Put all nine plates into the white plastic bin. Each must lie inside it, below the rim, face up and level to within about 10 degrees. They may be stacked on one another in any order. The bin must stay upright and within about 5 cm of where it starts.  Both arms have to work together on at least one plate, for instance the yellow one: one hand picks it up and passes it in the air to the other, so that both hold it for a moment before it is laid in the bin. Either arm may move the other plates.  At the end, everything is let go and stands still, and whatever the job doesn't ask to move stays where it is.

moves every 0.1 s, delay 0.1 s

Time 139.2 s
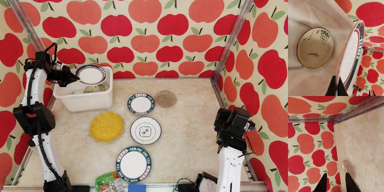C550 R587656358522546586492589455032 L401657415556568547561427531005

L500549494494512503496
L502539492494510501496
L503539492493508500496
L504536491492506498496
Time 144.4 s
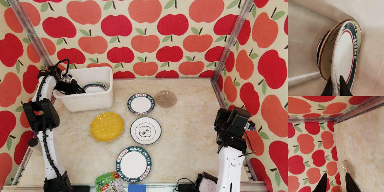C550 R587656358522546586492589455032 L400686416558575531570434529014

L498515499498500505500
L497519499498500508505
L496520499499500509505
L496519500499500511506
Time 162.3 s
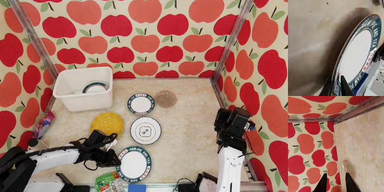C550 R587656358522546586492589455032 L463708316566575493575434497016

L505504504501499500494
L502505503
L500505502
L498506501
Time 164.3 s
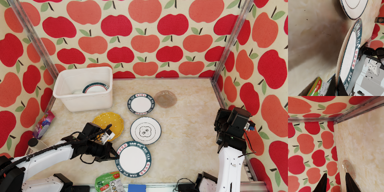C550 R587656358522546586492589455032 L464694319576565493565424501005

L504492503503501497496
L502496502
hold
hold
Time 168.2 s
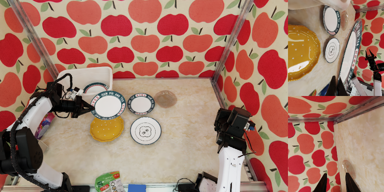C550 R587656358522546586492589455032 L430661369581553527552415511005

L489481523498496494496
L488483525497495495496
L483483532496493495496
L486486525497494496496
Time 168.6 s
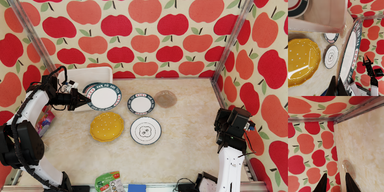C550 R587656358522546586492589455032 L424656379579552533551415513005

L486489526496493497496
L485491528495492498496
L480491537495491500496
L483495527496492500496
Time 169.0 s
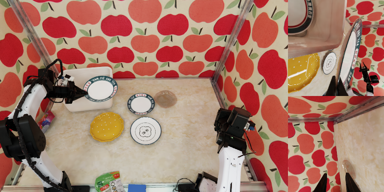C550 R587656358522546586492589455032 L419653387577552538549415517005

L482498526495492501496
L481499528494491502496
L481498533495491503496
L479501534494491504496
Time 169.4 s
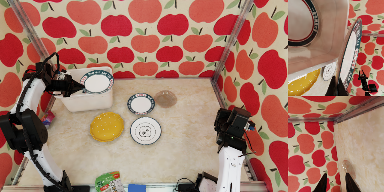C550 R587656358522546586492589455032 L414652397572554543550416522005

L479504532492491505496
L480507530491491506496
L481510525491492506496
L485511516491493505496
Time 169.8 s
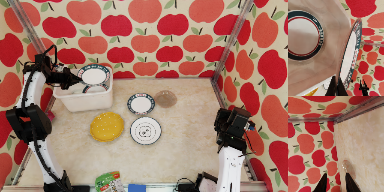C550 R587656358522546586492589455032 L407652410564560547553421530005

L489510511491495504496
L493514504493499504496
L496518502496502504496
L498528499497506505496
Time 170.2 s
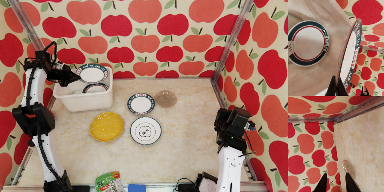C550 R587656358522546586492589455032 L404653413560565547555424534005

L498535502500510507496
L498547504499512507496
L497556504498513507496
L498546502498510506496
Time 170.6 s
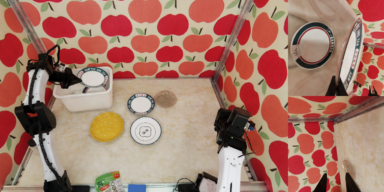C550 R587656358522546586492589455032 L403661414560568543562427530005

L499541501498509504496
L500533501500507503496
L500529503500506502496
L500529502499505501496
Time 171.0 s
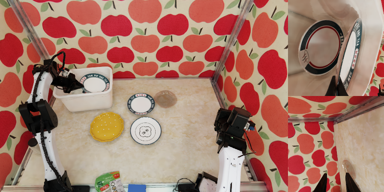C550 R587656358522546586492589455032 L403673415560571536567430526005

L500526502499504500496
L500524501498503500496
L501522500498503500496
L501518500498503499496
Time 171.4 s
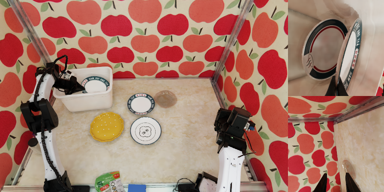C550 R587656358522546586492589455032 L403678416560571535567431525005

L501517499497502499496
L502518499497502499496
L502518499497502499496
L502518499497502498496
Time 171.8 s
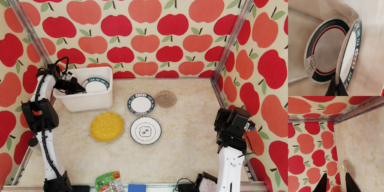C550 R587656358522546586492589455032 L402680416561572534568431525005

L501517498497501498496
L502515498497501498496
L502511497497501498496
L502507498
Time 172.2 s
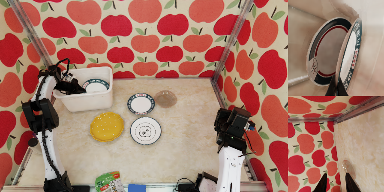C550 R587656358522546586492589455032 L402683416561572533568431525005

L502507498
L502507498
L502507498
L502504498
L502501498
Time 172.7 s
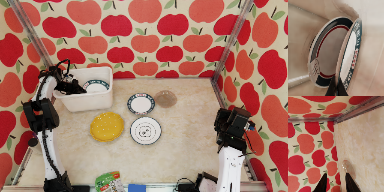C550 R587656358522546586492589455032 L402685416561572532567431526005

L501498499
L501498499
L501498500
L500498500
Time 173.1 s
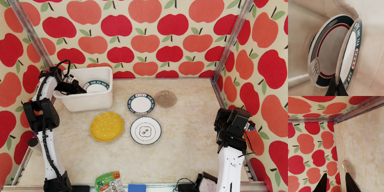C550 R587656358522546586492589455032 L403685415562572531567431527005

L500498501
L500498501
L500498501
L500498501
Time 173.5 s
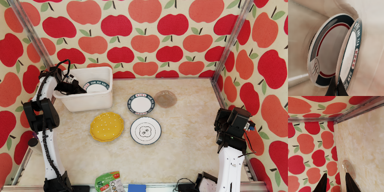C550 R587656358522546586492589455032 L403685415562572531567430527005

L500498501
L500498501
hold
L500502501
L500506501499500500496
L500506501
L500506501
L500504500499500500514
L500504500499500500509
L500504500499500500506
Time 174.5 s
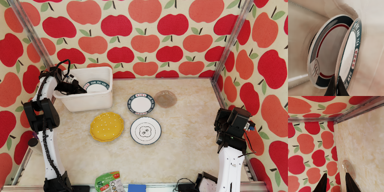C550 R587656358522546586492589455032 L403685416563571532566430526015

L499506499
L500506499
L500504499
L500503499
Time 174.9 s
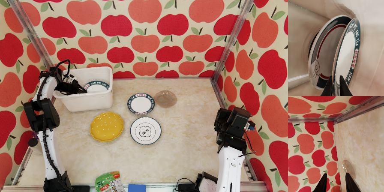C550 R587656358522546586492589455032 L403686416563571531566430526014

L498504499500500503500
L497506499500500506500
L495508499501500509506
L492509499501500511506
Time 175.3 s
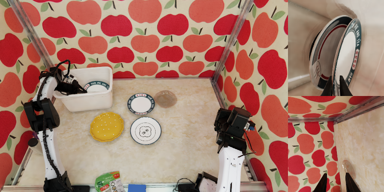C550 R587656358522546586492589455032 L402687416562572531567430527015

L492506500502500512507
L493501501503500513500
L494500501503501513506
L494497501503501513500
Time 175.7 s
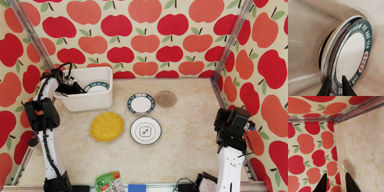C550 R587656358522546586492589455032 L401691416557576530571435527023

L493495500503500512500
L492495499502499510500
L489489497502499509500
L487482495502499508500
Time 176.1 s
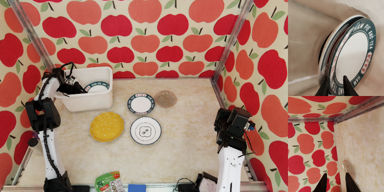C550 R587656358522546586492589455032 L401691416555578531574438526026

L482467492501499508500
L479453489502499508500
L481457491502499507500
L486475490500499505500
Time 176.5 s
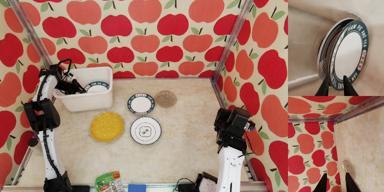C550 R587656358522546586492589455032 L399684416552579532576440524026

L493490489497500504500
L496496490497500504500
L495495494499499504500
L495497496499499504500
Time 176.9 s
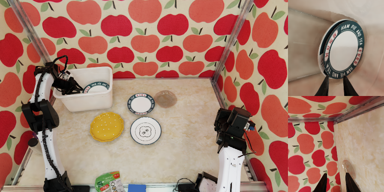C550 R587656358522546586492589455032 L397680415552579532577440524026

L496497496499499503500
L497496497
L498495498
L499494499
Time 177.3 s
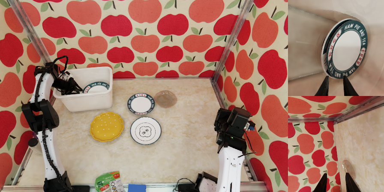C550 R587656358522546586492589455032 L396681414550581531578443525026

L500494500
L500496500
hold
hold
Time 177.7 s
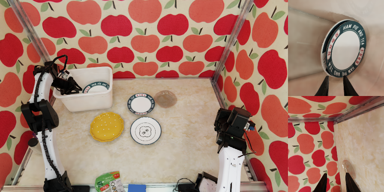C550 R587656358522546586492589455032 L396679414549581532579443525026

hold
hold
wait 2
L507493503503500499507
L514486507506500497507
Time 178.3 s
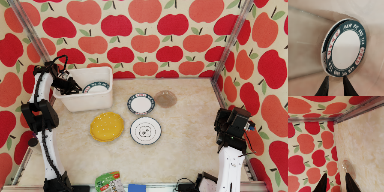C550 R587656358522546586492589455032 L396679413549581531578443525028

L526474514510501496500
L534462520515500494500
L549452519515500494500
L557447515514500494500
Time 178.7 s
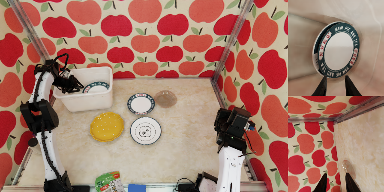C550 R587656358522546586492589455032 L401674415550579537578441522033

L553451507511496495500
L546461498506493496500
L538471492503490496500
L522480499503491498500
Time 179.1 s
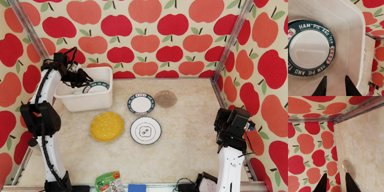C550 R587656358522546586492589455032 L419660414552573543575436517033

L521485496501489498500
L523487493500487498500
L529487485499486498500
L525484491501489499500
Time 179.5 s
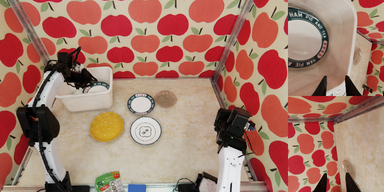C550 R587656358522546586492589455032 L428657407549574545572436527033

L525484492502488498500
L524490490501485497500
L527496483499483497500
L522494490500486497500
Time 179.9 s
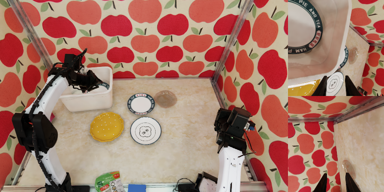C550 R587656358522546586492589455032 L435654400546575548569436533033

L523494493502486497500
L523501493501484496500
L527509487500482496500
L523504493501485496500
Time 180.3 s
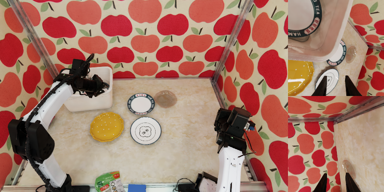C550 R587656358522546586492589455032 L444655393543575550563436543033

L522505496502485496500
L521509498503483495500
L524518493502482495500
L521512497502486496500
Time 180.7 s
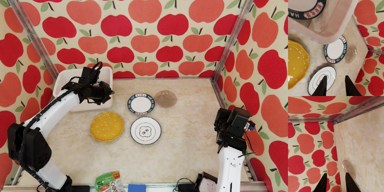C550 R587656358522546586492589455032 L452660386539576552557436551033

L521511501503485495500
L520513503504484494500
L523522498503483494500
L520516500503487495500
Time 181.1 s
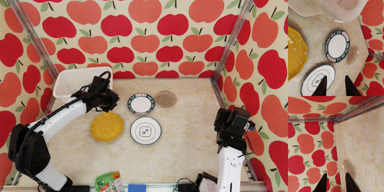C550 R587656358522546586492589455032 L459668381535576554550436558033

L520515504503488495500
L519519508503488495500
L522531506502488496500
L519529505500491497500
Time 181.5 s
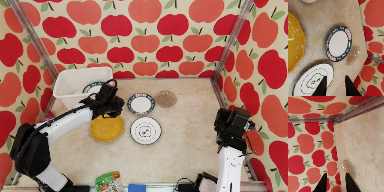C550 R587656358522546586492589455032 L465673378533575557542434562033

L517534509499493498500
L515532513500494498500
L515534513499495498500
L513536512498496499500
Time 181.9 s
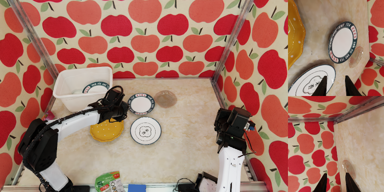C550 R587656358522546586492589455032 L470682378532576556538435566033

L511530511499497499500
L510526511
L509523509
L508519508500499499500
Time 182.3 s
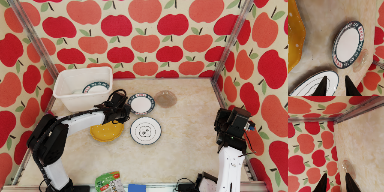C550 R587656358522546586492589455032 L472690380532577555537436568033

L507518507
L507517506
L507518506
L506520506
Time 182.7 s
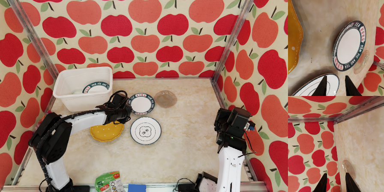C550 R587656358522546586492589455032 L473692381532577556537436567033

L506521505
L505519505
L504516504
L504513503
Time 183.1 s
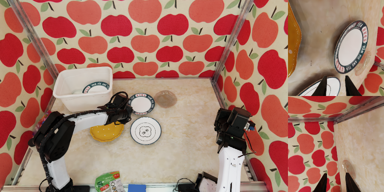C550 R587656358522546586492589455032 L474695382532577556537436567033

L504512502
L504513502
L503512502
L502507501
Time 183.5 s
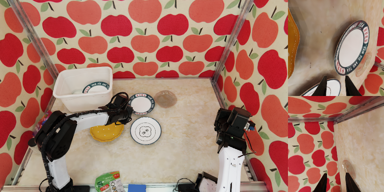C550 R587656358522546586492589455032 L474697383532577556536436568033

L502501500
L502499500
hold
hold
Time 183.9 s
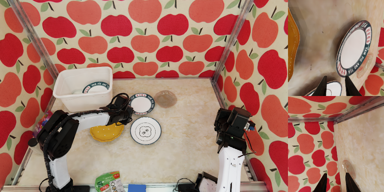C550 R587656358522546586492589455032 L474698383532577556536436568033

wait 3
L501504502
L502508505
L504512509
L506513511
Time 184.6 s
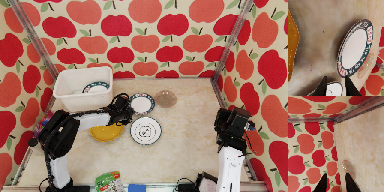C550 R587656358522546586492589455032 L475700383532577555536437568033

L508510515
L510505519503499499500
L511500521503499498500
L510499520503499498500
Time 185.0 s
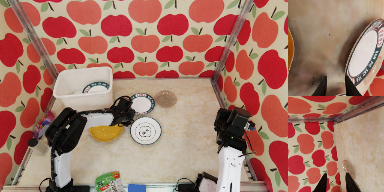C550 R587656358522546586492589455032 L476706385531579554537438569033

L508501519502499499490
L506503518501499500490
L506504517501499500489
L505504515500500500494
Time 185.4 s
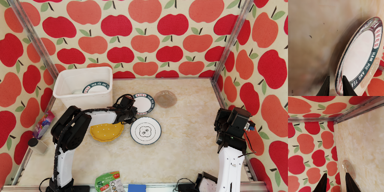C550 R587656358522546586492589455032 L480707391532577555536436568021

L503505512500500501491
L501506509499500501494
L500507505499500501494
L499508503
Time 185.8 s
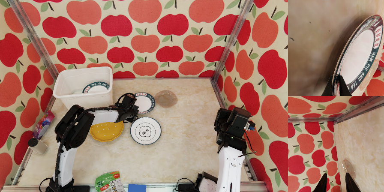C550 R587656358522546586492589455032 L482708393532576556535435568012

L498508502499500501495
L497509501498500502495
L496510500498500502490
L494512497496500503491
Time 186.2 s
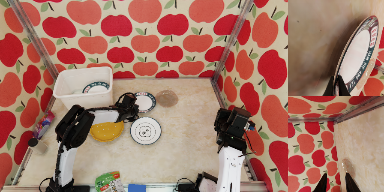C550 R587656358522546586492589455032 L483706395534573559534432565009

L491506493496500503493
L488502487496500504494
L487490486499500502495
L488477486503500500495
